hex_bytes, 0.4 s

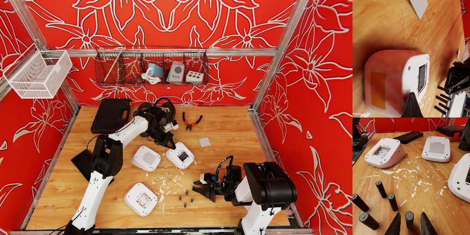R 91 836 325, -94 29 19, 20 -1 98, 25. L -12 807 517, 68 70 -22, 55 -68 -50, 0. Camera 873, 0 75 67, 100 0 0

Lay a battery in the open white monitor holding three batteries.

8068008037F980480BFFF8008008008028077F8FFF
